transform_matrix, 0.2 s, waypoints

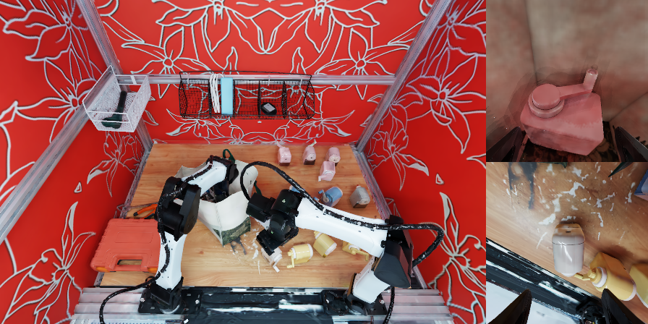R 147 -41 144, 0 0 -100, 59 -81 0, 69. L 267 132 64, -42 -10 -90, 65 -73 -23, 91. Camera -135 67 880, 65 0 -76, 0 -100 0
right matrix: 0.808 0.590 0.000 0.147 0.590 -0.808 -0.004 -0.041 -0.002 0.003 -1.000 0.144; gripper: 0.069
left matrix: 0.634 0.648 -0.421 0.267 0.680 -0.727 -0.095 0.132 -0.368 -0.226 -0.902 0.064; gripper: 0.091

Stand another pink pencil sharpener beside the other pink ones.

right gripper: 0.070
left matrix: 0.641 0.649 -0.410 0.266 0.671 -0.733 -0.111 0.132 -0.373 -0.204 -0.905 0.051
